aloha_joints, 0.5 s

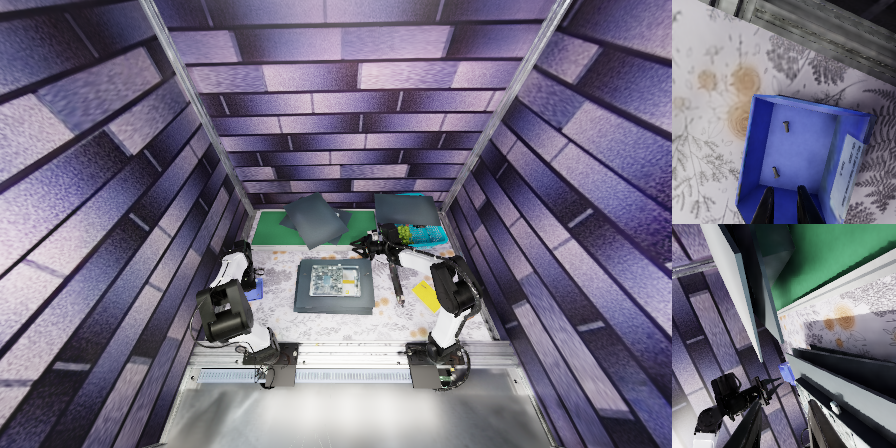R joints 23 107 62 10 -44 78, 393 -18 141, 30 86 -41, -35 -30 -89, 32. L joints 21 91 59 -60 -15 -92, 227 440 81, -11 26 -96, 92 38 0, 17. Camera -99 47 920, 63 1 -78, 0 -100 -2
[0.360, 1.587, 1.035, -1.048, -0.270, -1.609, 0.17, 0.402, 1.862, 1.077, 0.179, -0.769, 1.366, 0.33]

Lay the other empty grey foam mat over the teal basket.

[0.369, 1.588, 1.033, -1.031, -0.301, -1.595, 0.18, 0.346, 2.151, 1.135, 0.836, -1.014, 1.481, 0.34]
